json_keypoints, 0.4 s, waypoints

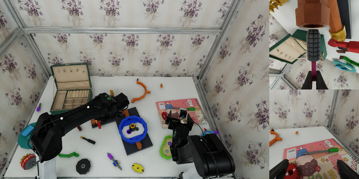R 347 -324 114, 96 -24 -12, -24 -97 2, 89. L 355 128 152, 53 53 -66, -84 22 -50, 6. Camera -113 -62 867, 65 -1 -76, 0 -100 2
{"right": {"points": [231.5, -294.9, 128.4, 360.3, -271.0, 113.3, 334.0, -376.8, 115.5]}, "left": {"points": [291.2, 64.9, 231.4, 344.1, 130.9, 145.3, 366.1, 125.0, 158.3]}}

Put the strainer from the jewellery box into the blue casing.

{"right": {"points": [231.5, -294.9, 128.4, 360.3, -271.0, 113.4, 334.0, -376.8, 115.5]}, "left": {"points": [290.7, 60.6, 230.2, 346.1, 127.0, 146.4, 362.8, 122.6, 156.4]}}
